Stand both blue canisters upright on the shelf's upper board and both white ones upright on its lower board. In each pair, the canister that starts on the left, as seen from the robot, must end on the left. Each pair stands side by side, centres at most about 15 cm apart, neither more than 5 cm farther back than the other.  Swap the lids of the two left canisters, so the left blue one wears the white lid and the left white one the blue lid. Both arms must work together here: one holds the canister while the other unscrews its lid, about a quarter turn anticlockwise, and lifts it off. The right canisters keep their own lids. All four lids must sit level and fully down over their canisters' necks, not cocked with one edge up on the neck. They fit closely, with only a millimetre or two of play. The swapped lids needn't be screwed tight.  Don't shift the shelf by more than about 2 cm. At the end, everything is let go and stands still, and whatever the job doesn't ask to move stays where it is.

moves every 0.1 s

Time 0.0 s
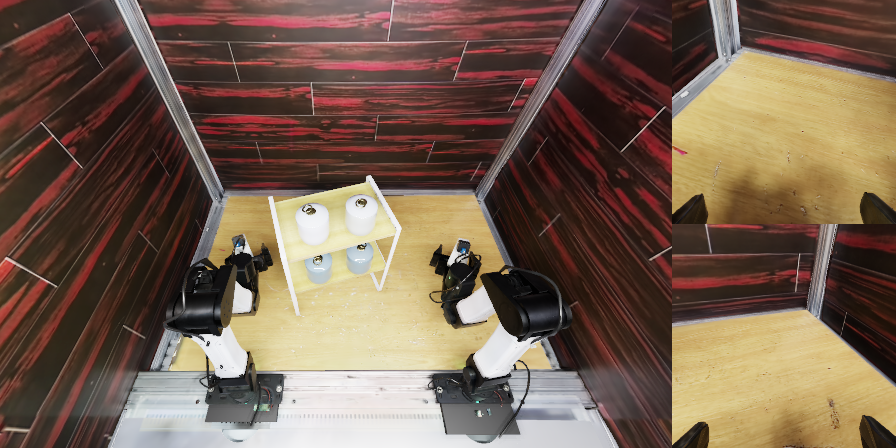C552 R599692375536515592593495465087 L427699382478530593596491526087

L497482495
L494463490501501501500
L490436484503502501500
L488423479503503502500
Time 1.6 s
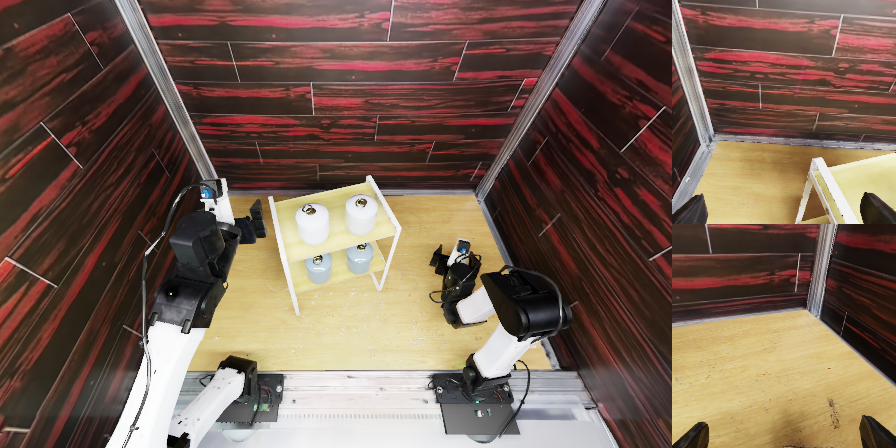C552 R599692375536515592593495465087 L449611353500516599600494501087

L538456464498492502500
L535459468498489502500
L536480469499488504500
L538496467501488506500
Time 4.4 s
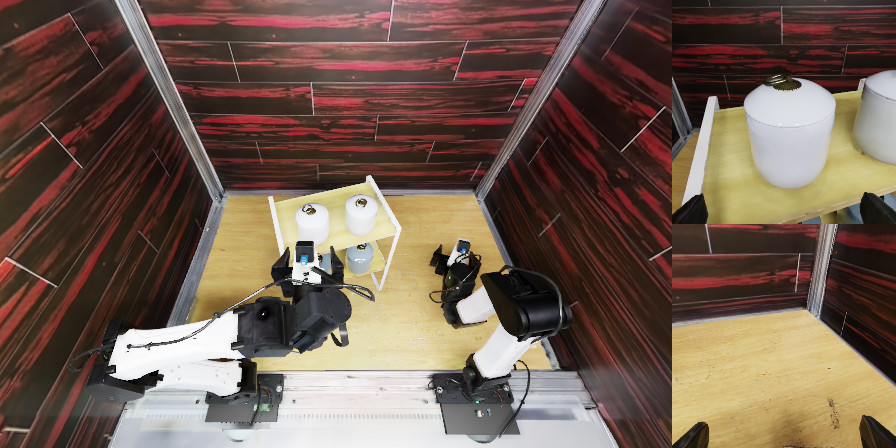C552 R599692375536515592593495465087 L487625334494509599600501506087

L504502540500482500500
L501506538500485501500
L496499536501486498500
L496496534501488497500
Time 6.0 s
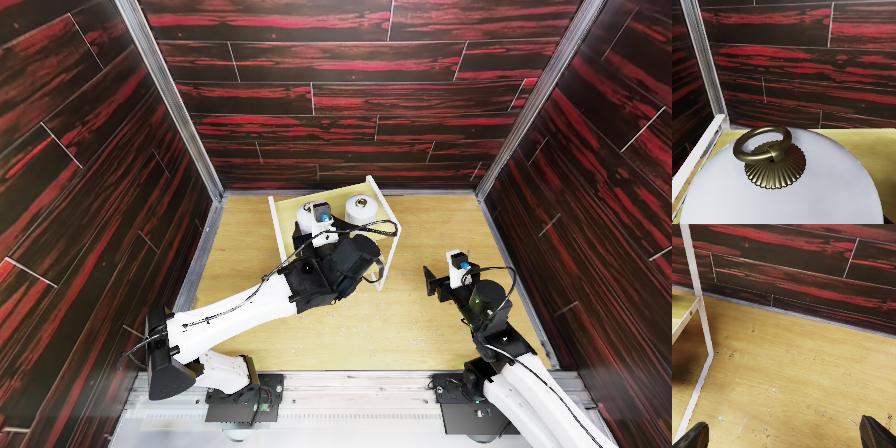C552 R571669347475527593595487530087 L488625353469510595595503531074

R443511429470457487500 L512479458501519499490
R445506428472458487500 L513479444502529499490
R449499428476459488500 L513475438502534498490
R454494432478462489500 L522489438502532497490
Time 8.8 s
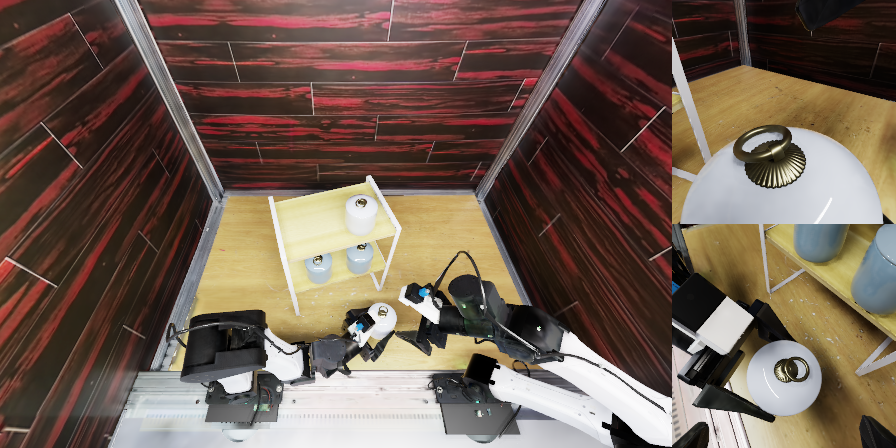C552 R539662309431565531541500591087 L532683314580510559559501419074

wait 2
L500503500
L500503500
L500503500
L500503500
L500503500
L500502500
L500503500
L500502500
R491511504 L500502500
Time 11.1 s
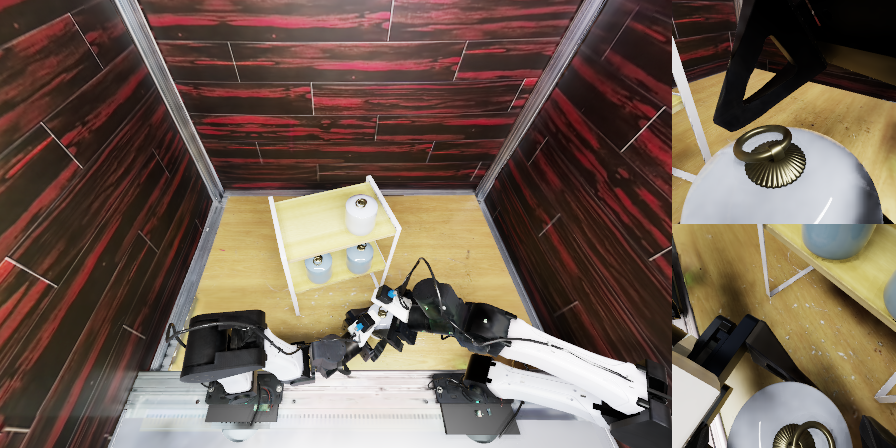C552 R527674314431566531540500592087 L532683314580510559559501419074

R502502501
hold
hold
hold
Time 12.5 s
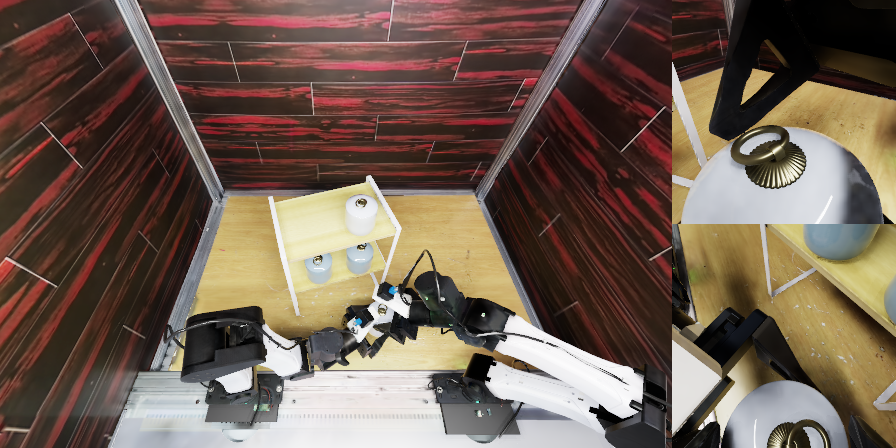C552 R527675316428565524532500595073 L532683316585511552552500415074

R498498489500465499490 L501498491500527499490
R500498486500461499490 L502497488501530499490
R501498485500459499490 L503498485500532499490
R502499481500457500490 L503498482500534499490
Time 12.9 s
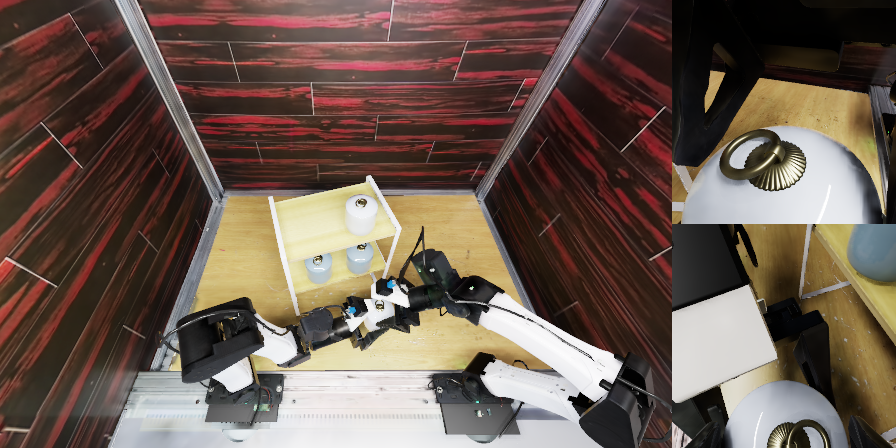C552 R526675318424565501502501600073 L531683318594511532532500405074

R503499479500458500490 L504498480500535499490
R505499480500460500490 L505498480500534499490
R507499481500465500490 L507498481500532499490
R507499481500468500490 L507498481499530499490
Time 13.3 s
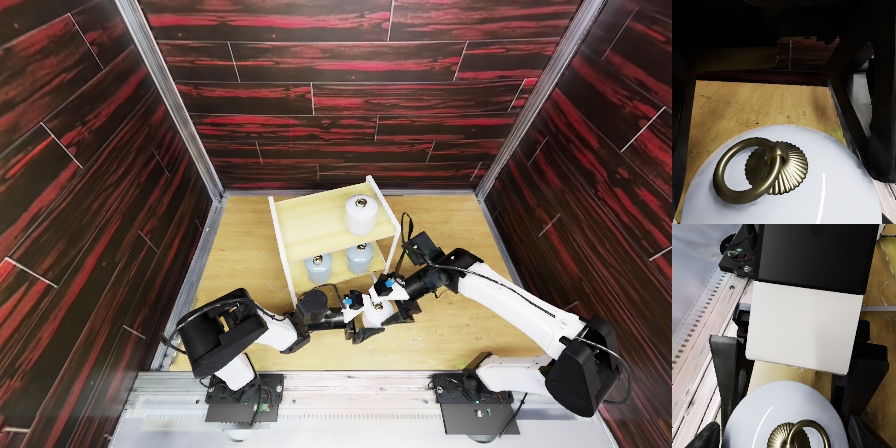C552 R526675317428566476468500595073 L530683317599511508508499400074

R507494482499477500490 L506498481499524499490
R506488484498485500490 L505496484500516499490
R505483487498492501490 L504495487501511498490
R504480490497495500490 L503498491500507499490
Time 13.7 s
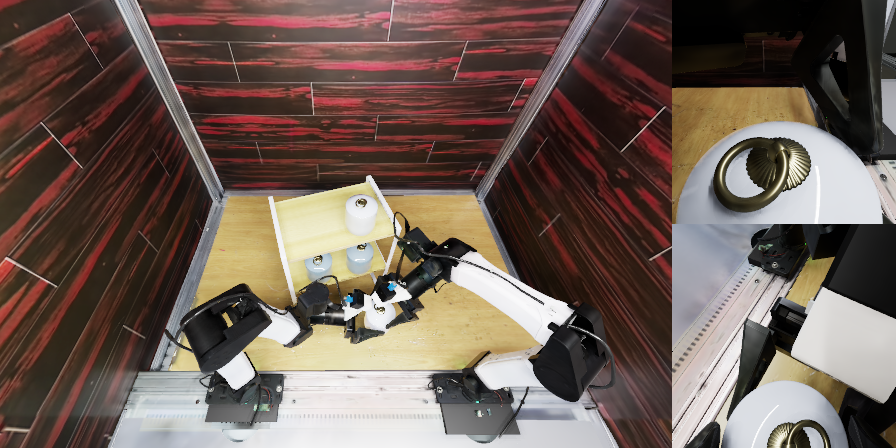C552 R527673315432566467455499589073 L531682315599510495495499400074

R503481492497497500490 L502500492500506500490
R503482493497498500490 L501501493500505500490
R507486492496498500490 L502501496500503500490
R512488491495498499490 L502502499
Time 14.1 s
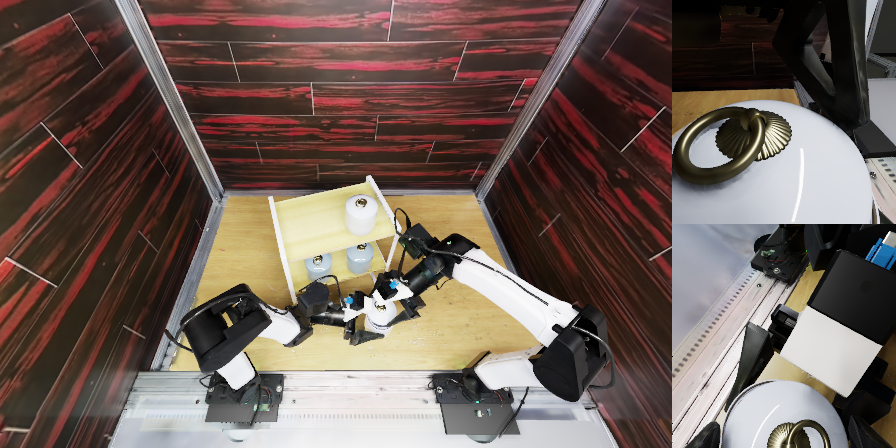C552 R527669315433566467454497589073 L531682313599509490490499400074

R524488490495498500490 L501502501
R536488489496499500490 L501502501
R541489486496498500490
R540489481496496501490
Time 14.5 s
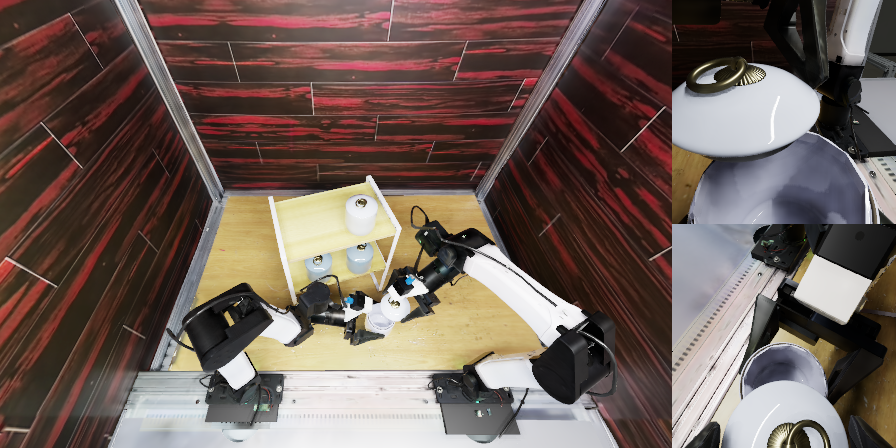C552 R537668317432567470456497590073 L532682313599510490490499400074

R526491478495495501490
R515493479494495501490
R507494480494496500490
R504495483493497500490
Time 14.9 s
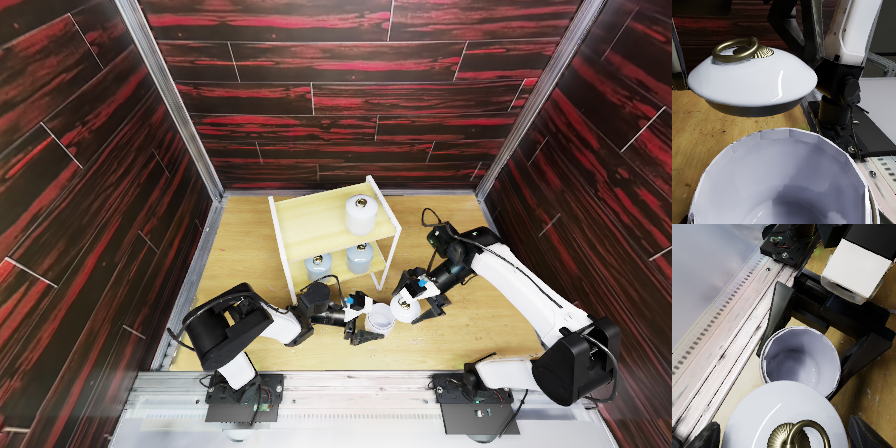C552 R541667315432567469454495589073 L532683313599510490490498400074

R503495485493498500490
R503495485493499500490
R503495487494499500490
R502495490495500500490
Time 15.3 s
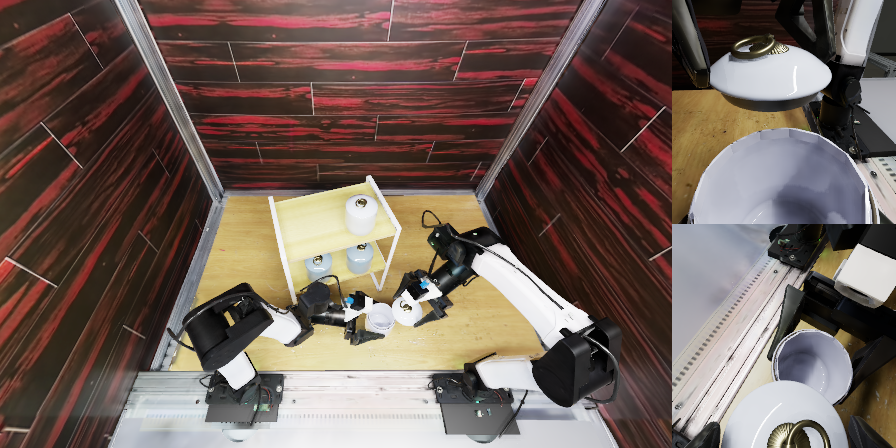C552 R542667313433566466453498588073 L532682313599510491491499400074

R501496493496500500490
R500498496
hold
hold
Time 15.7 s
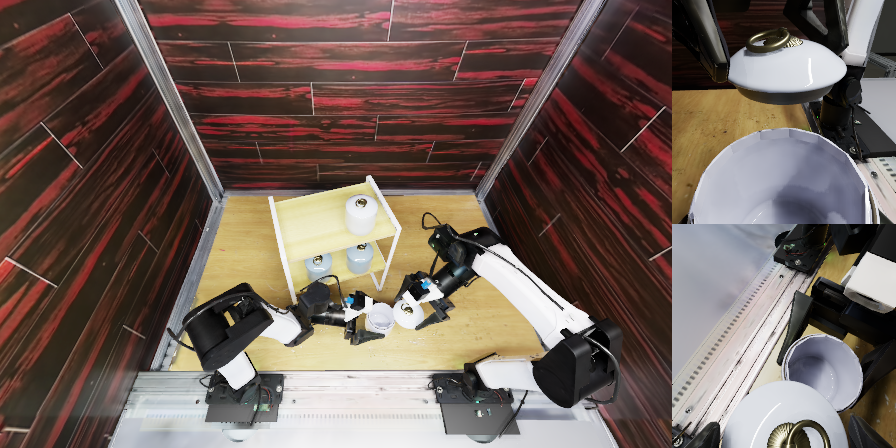C552 R542666311433565464453501588073 L532682313599510491491499400074

hold
hold
R506496516500504500490
R512493531500509500490
R519501551501514500490
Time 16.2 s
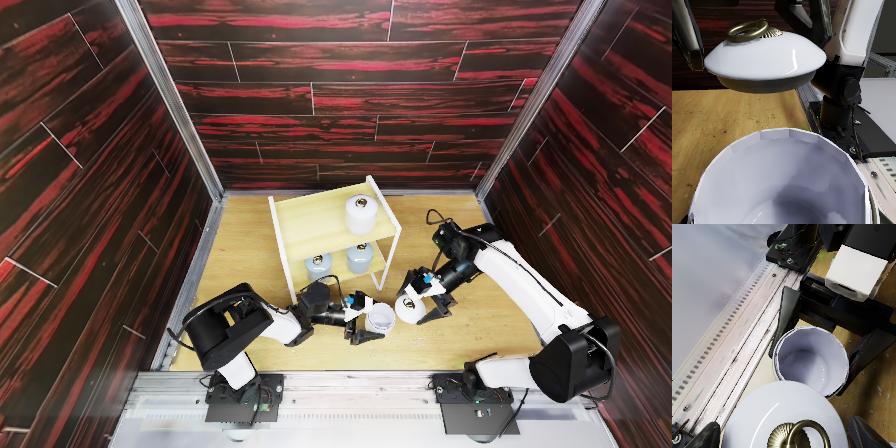C552 R545665316431565468459501591073 L532682313599510491491499400074

R522512562501515500490
R521533560500513500490 L513511500500498500490
R518547558502511500490 L527522500500497500490
R515558554504509500490 L542540504500494501490
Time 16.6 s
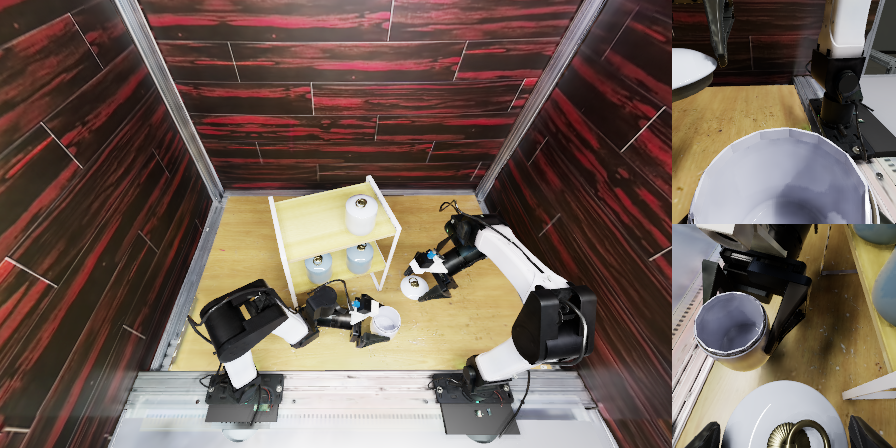C552 R551674334427564477474505596073 L537688312599511490490498400074

R513565551505509500490 L547547509500491500490
R510568552506510500490 L551540518501489497490
R507569554506511500490 L552529523502488495490
R500566554506514500490 L544512524502488494490
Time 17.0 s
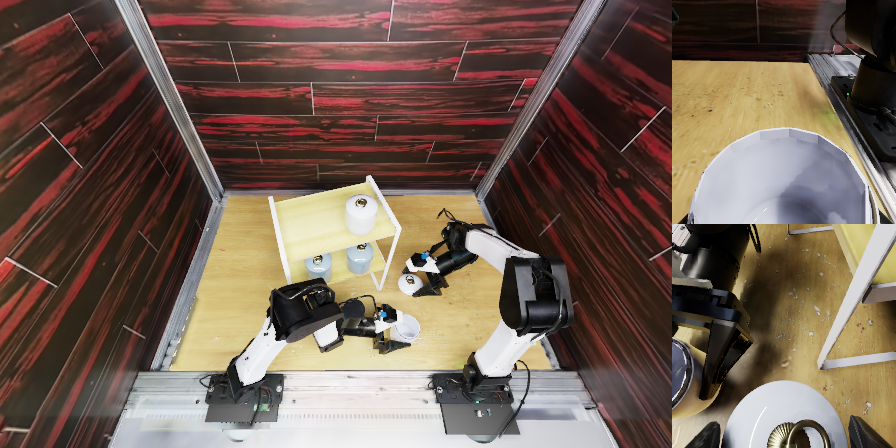C552 R554695346425564484483505598073 L555706315599514497497498400074

R495563553506517500490 L534503521502490495490
R494553542505515500490 L517506513501493497490
R495544535505512500490 L506514508500495499490
R496533526505508500490 L498515504498497501490
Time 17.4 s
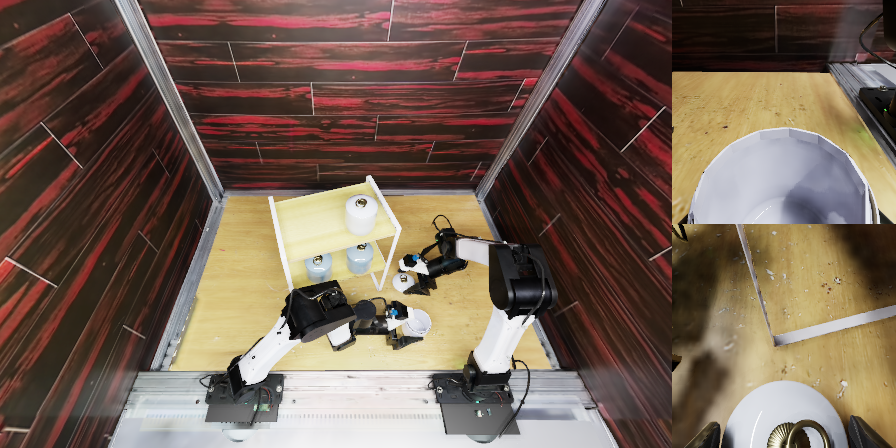C552 R554711356424565495497504600073 L562707319599510503503501400074

R496528517504504500490 L497510502
R497519511503503500490 L497506501
R498513508 L497506501
R499508506 L497505500498499502514
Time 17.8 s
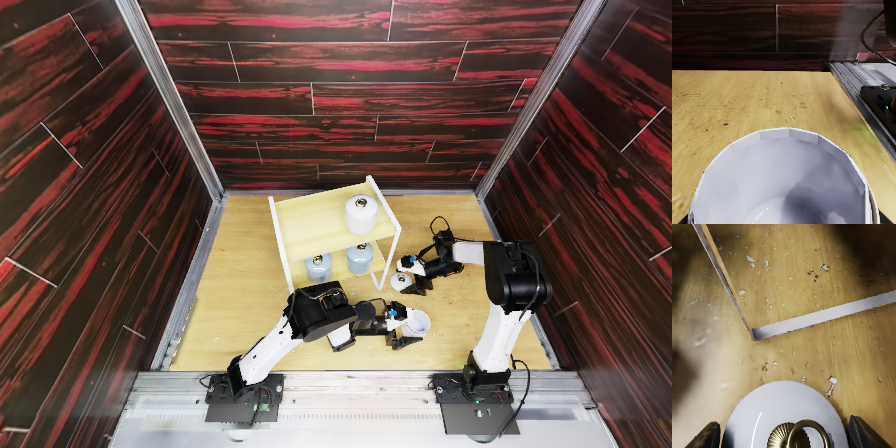C552 R553715358424565499500501600073 L562708319600509503503500400074

R499507505 L497504500498499502513
R499506503500500500514 L497504500499499502511
R499505503500500500514 L497506500
R499504502500500500511 L497507500498500503500
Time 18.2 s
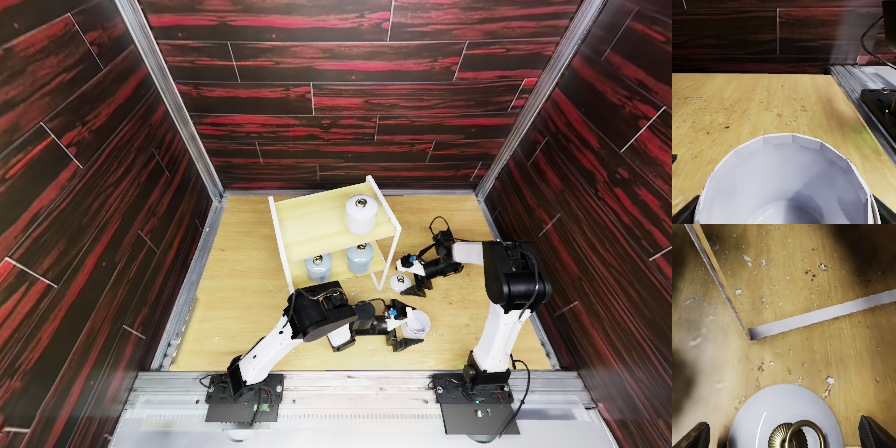C552 R553716359424565499500501600085 L562707319600508504504500400085

R499503502 L497507499498500503500
R500502502 L497507499498500503500
R500502501 L497507500498499503500
R500502501 L497507500499499503500
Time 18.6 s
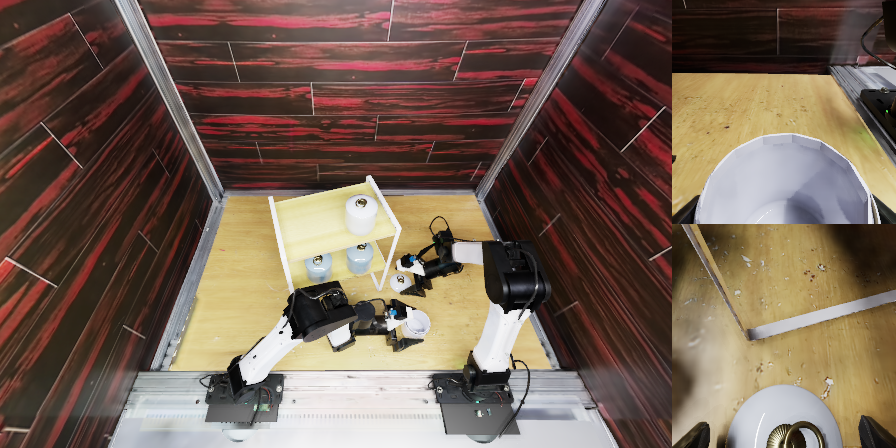C552 R553716359424564500500500600085 L562707319600508504504500400085

R500502501 L497507499499500503500
R500502501 L498505499
R500502501 L499503500
hold
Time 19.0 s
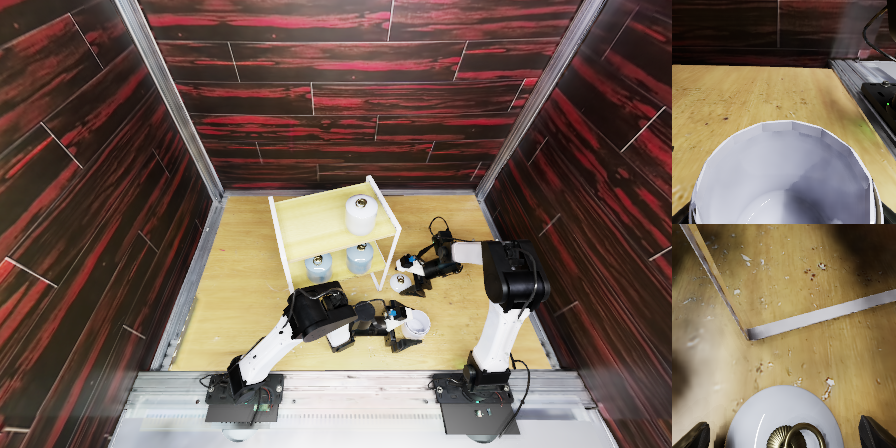C552 R553716359424564499500501600085 L561709319599511504504499400085

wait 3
L500498501
L500498501
L500498501
L500498500
hold
hold
L500498500
L501498500
R516487500 L486491499500498500500
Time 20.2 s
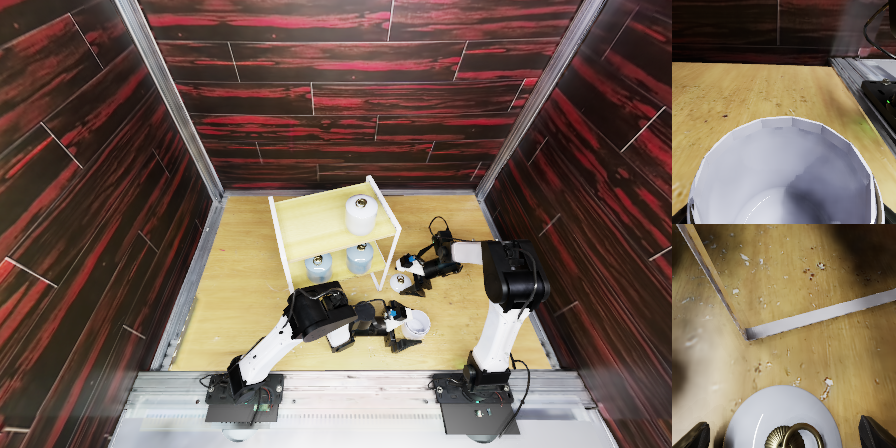C552 R553716359424565499500501600085 L561710319599512504504499400085

R532474500 L472484499500497501500
R540466499 L451472497500493502500
R542463496 L440460499502490501500
R525472489 L436457506502477500500
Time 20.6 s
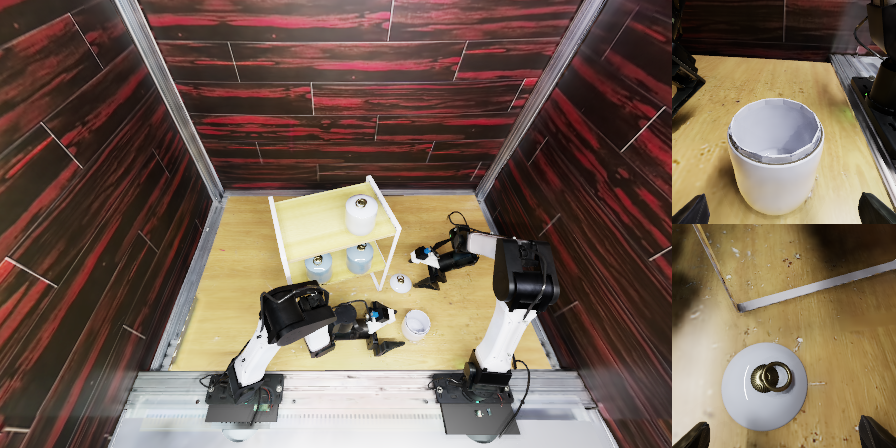C552 R565709363424565502503500600085 L544701316598516511511498401085

R510481486499496501500 L439461511503466499500
R501489486499496501500 L441469517502457499500
R500491490 L440474519500453500500
R501491493 L435475524499449500500
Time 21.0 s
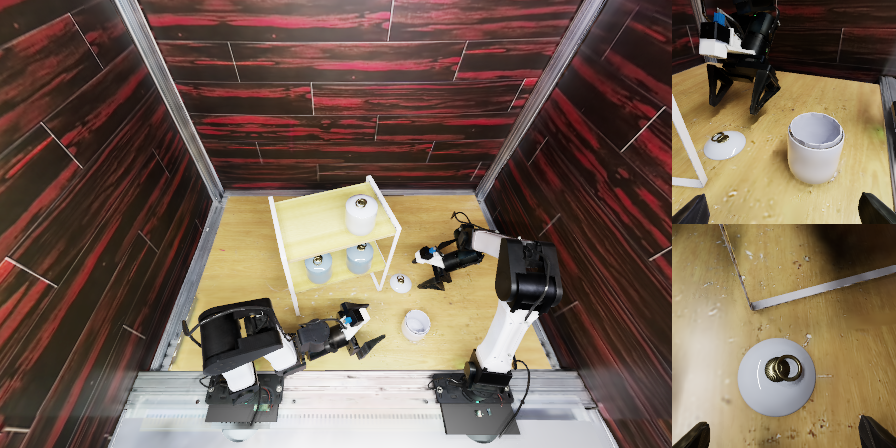C552 R566707360424565499500501600085 L526687316589510545545502411085

R501491495 L430476527498446500500
R501492496 L426482527497444502500
R500494498 L423490526496443505500
R500498498 L422495525495445508500
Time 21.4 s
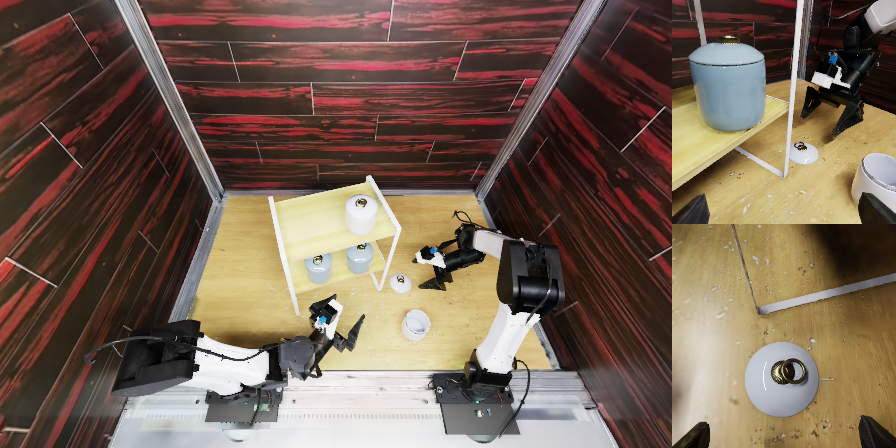C552 R566705359424565499499500600085 L507674321558505582582496442085

L424492523496446509500
L436490518498454508500
L447492512499463508500
L464501506500476509500
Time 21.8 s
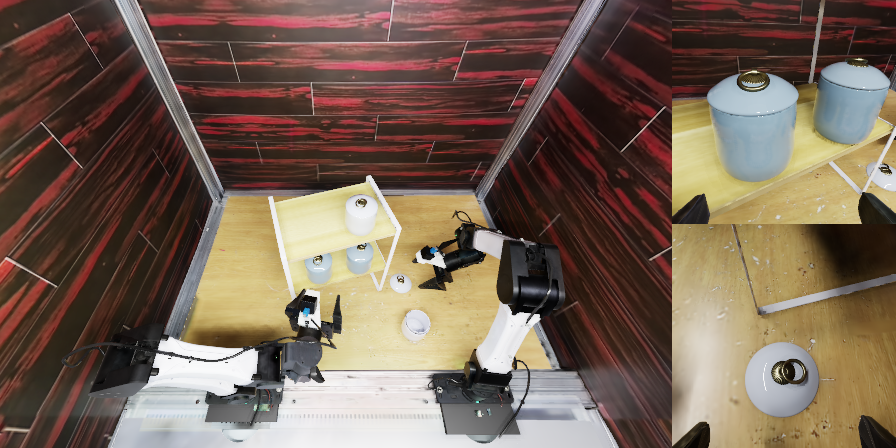C552 R566705359424565499499500600085 L490669327519509598598496481085

L478503502500486508500
L489503500500493505500
L496500500500496503500
L499498500
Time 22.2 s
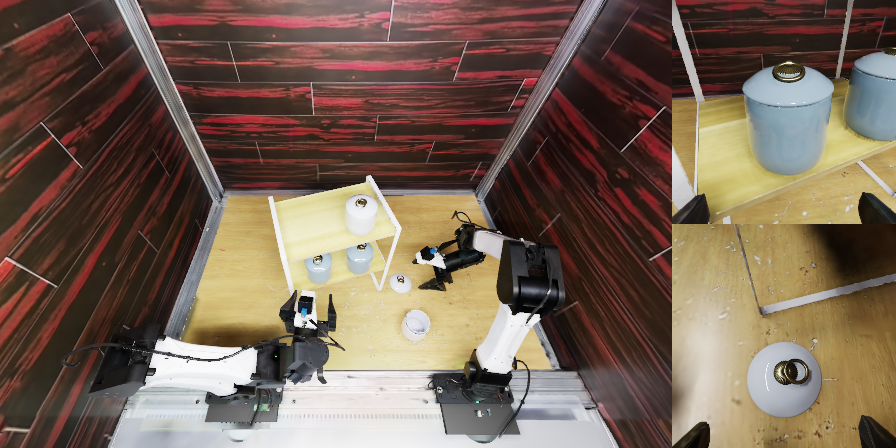C552 R566705359424564499499501600085 L486671327510510599599501489085

L500496500
L501497500
hold
hold
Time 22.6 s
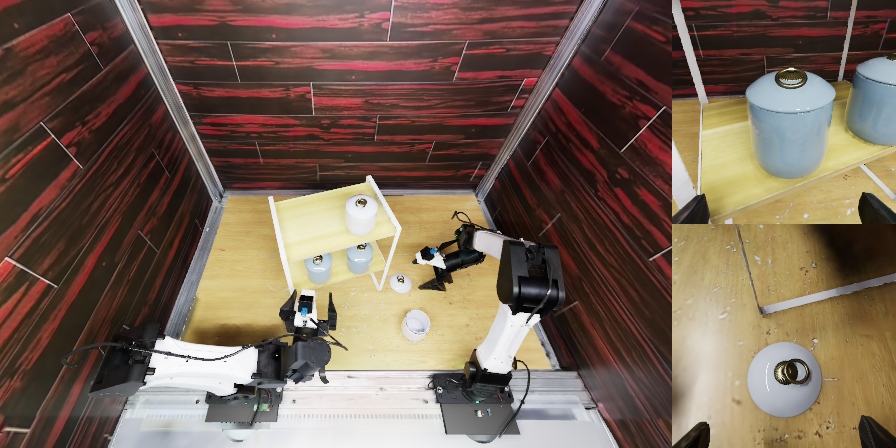C552 R566705359424564499499501600085 L485670327509509599600502491085

hold
hold
hold
L506500512501493500500
L511500524501486500500
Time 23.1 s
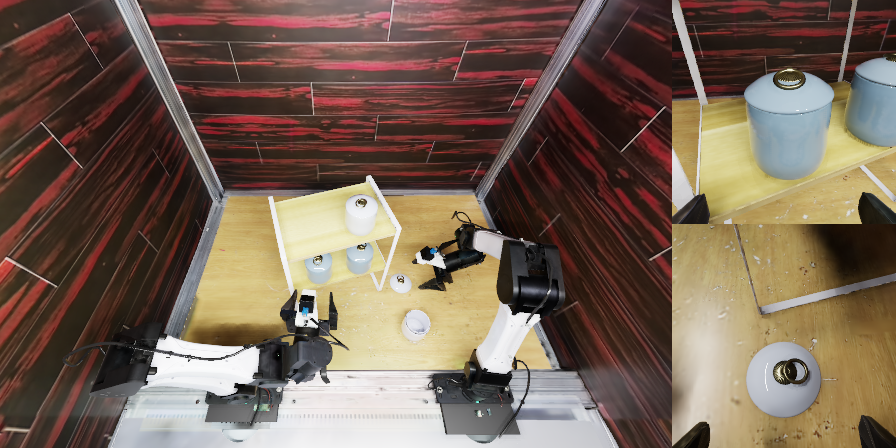C552 R566705359424564499499500600085 L487670329506509599600502494085

L510500534501483499500
L505499538501483497500
L498495536501485494500
L499493536501487494500
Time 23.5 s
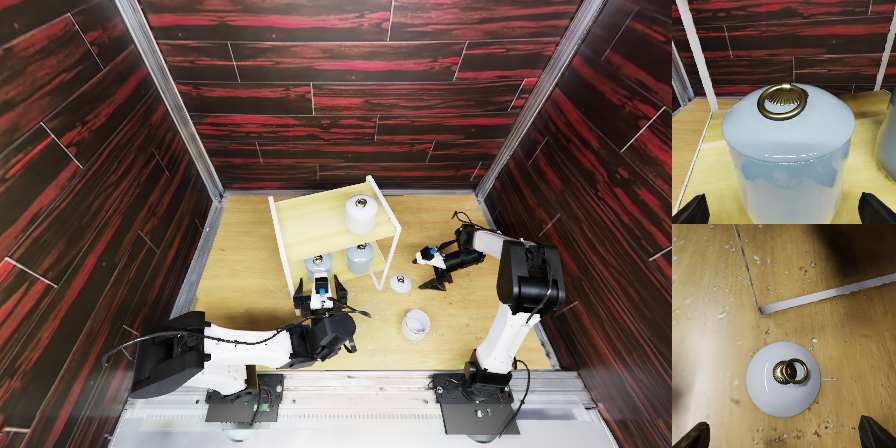C552 R566705359424564499499500600085 L489670340486509599599505513085

L499497533501489496500
L497500531500490497500
L498501520500494498500
L499500511
